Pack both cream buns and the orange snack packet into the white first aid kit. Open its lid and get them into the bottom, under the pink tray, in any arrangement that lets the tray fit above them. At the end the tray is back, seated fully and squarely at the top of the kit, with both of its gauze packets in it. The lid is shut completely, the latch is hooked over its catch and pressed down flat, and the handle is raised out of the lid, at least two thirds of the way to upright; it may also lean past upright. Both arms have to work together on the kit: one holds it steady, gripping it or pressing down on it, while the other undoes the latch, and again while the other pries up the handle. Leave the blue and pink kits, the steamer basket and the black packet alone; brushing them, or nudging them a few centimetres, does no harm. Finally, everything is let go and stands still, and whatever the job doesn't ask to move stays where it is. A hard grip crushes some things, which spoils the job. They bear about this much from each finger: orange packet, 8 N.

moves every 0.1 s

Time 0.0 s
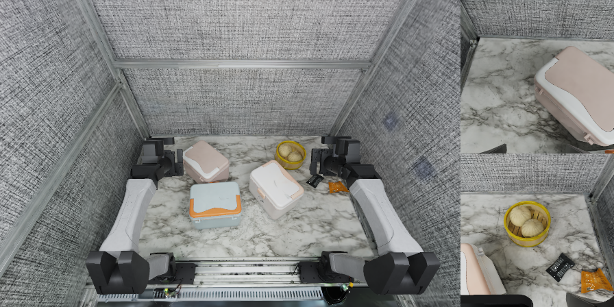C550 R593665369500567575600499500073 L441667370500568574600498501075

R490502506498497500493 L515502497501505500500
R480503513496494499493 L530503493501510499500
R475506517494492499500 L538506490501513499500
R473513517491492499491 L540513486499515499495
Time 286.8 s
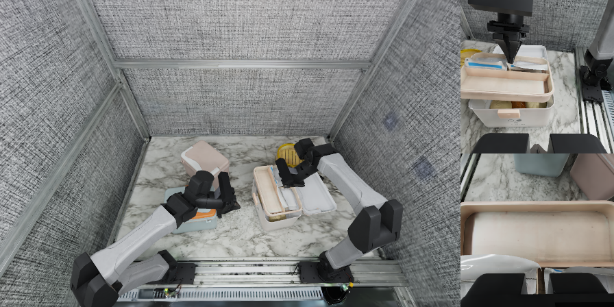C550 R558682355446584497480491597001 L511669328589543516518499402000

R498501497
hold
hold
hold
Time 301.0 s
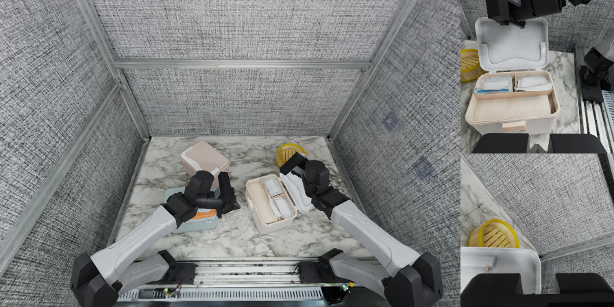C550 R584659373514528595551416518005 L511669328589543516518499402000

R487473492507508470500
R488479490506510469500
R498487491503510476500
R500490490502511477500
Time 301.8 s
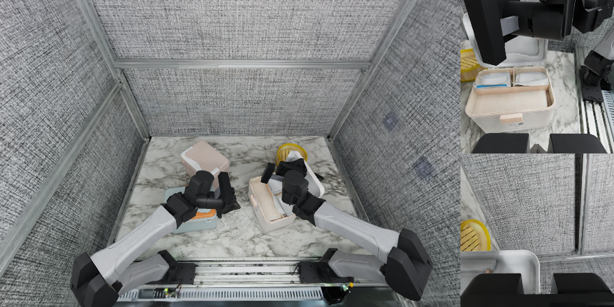C550 R572652371522508597515401505004 L511669328589543516518499402000

R500496493501507487500
R498496494500506487500
R498497494500506488500
R497497495500506488500
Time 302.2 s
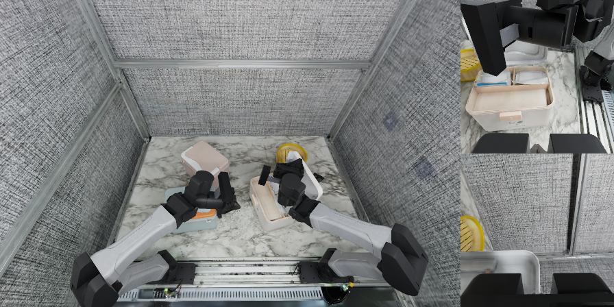C550 R569651370524504597507400502004 L511669328589543516518499402000

R496497495500505488500
R497497495500505488500
R500498496499505491500
R502499497498505493500
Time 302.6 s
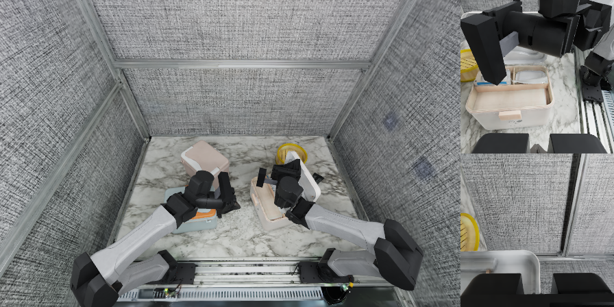C550 R568650369525500597500400500004 L511669328589543516518499402000

R502498497499505495500
R502498497499504496500
R502499498499504496500
R503499498499504497500
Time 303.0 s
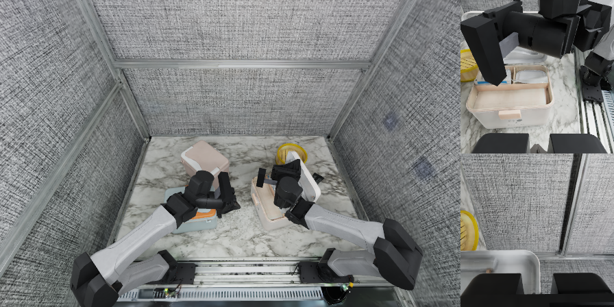C550 R568650369526500596498400501004 L511669328589543516518499402000

R502499498499503497500
R501498499499502498500
R501498500
R500498500
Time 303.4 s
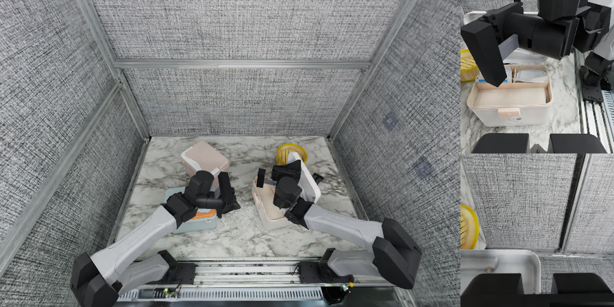C550 R569651368529501596495400502004 L511669328589543516518499402000

R499497501
R499498501
R499497501
R499497501
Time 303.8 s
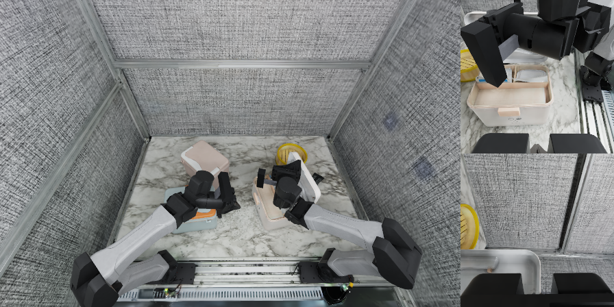C550 R569651368529501596495400503004 L511669328589543516518499402000

R499497501
R499497501
R499497501
R499497501
R499498501
R499498500
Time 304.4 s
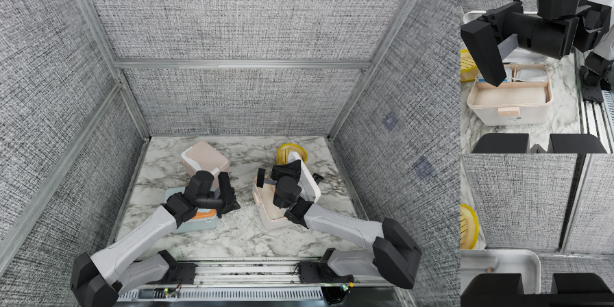C550 R568650368529501596495400503004 L511669328589543516518499402000

hold
hold
R500500501500500501522
R500501501499500500522
R500502501499500500515
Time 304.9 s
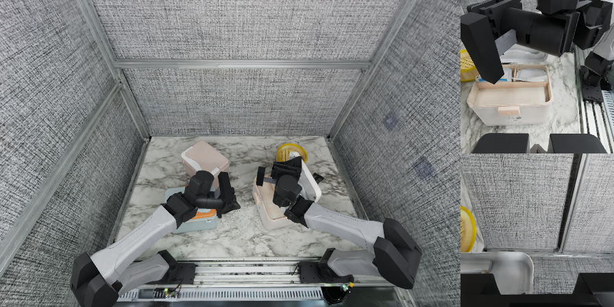C550 R568648369529500596496400501028 L511669328589543516518499402000

R501507500
R487508496
R472508492
R474509492
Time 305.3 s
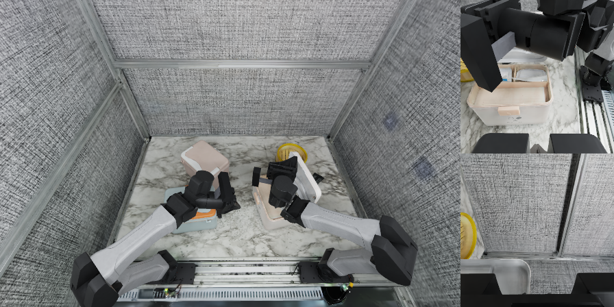C550 R562648368526500596496400501027 L511669328589543516518499402000

R485506493494498505500
R493500494491495512500
R500490495492493524500
R505481497495491533500
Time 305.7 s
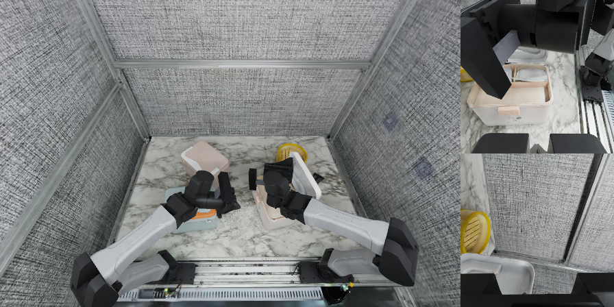C550 R560646366523515596494402517027 L511669328589543516518499402000

R511483500494491536493
R515490503491491534493
R517498502488491532500
R516502500487490531500
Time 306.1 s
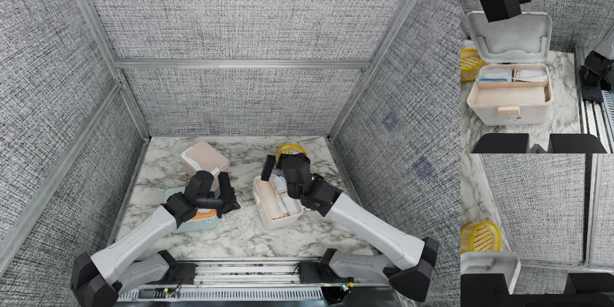C550 R568639366512530595518406527019 L511669328589543516518499402000

R517506496485490530494
R516509493484489528494
R514514490483489527494
R511519488482489526500
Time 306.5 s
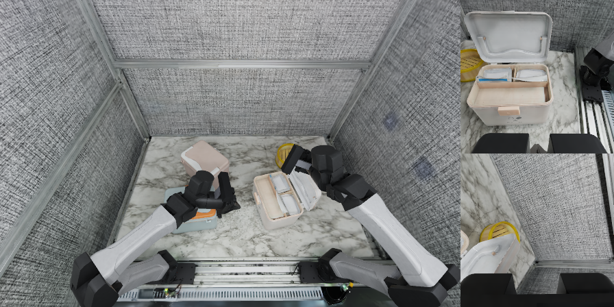C550 R580639364500546589537418543009 L511669328589543516518499402000

R508525486481489526500
R506529485480489525500
R502531484480490525500
R499531483481490526500
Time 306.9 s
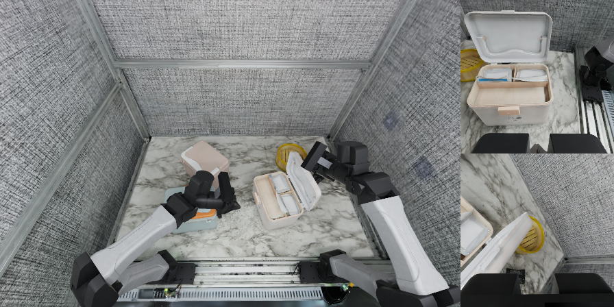C550 R588646359486561578551437559007 L511669328589543516518499402000

R495530484481490526493
R494531486481490526493
R491528489483489526500
R490525489484490526500
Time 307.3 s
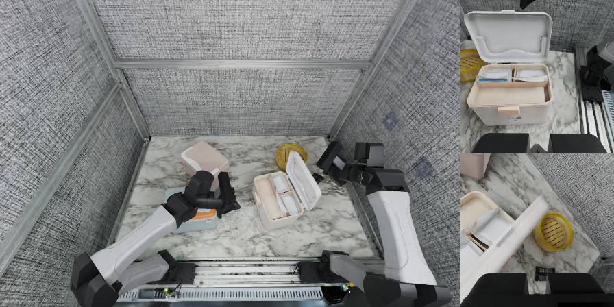C550 R592654354468570564560463571000 L511669328589543516518499402000

R486519490485490526500
R485515491486490525500
R482511492486489525500
R480508493486490524500
